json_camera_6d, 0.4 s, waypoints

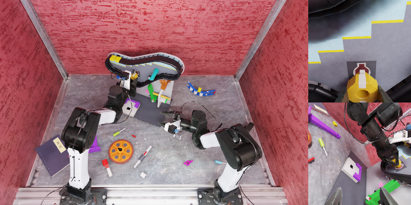R 40 78 931, -93 -25 26, 17 -94 -28, 51. L -114 -128 1014, 38 -75 54, 93 33 -19, 37. Camera 962, 3 -57 -82
{"right": {"position": [0.040, 0.078, 0.931], "rotation": [-0.312, 0.219, -0.925, 0.171, -0.944, -0.282], "gripper": 0.051}, "left": {"position": [-0.114, -0.128, 1.014], "rotation": [0.035, -0.569, -0.821, 0.926, 0.327, -0.188], "gripper": 0.037}}

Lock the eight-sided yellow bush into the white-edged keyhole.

{"right": {"position": [0.040, 0.078, 0.931], "rotation": [-0.314, 0.219, -0.924, 0.167, -0.945, -0.281], "gripper": 0.051}, "left": {"position": [-0.113, -0.132, 1.014], "rotation": [0.033, -0.572, -0.820, 0.924, 0.330, -0.193], "gripper": 0.000}}
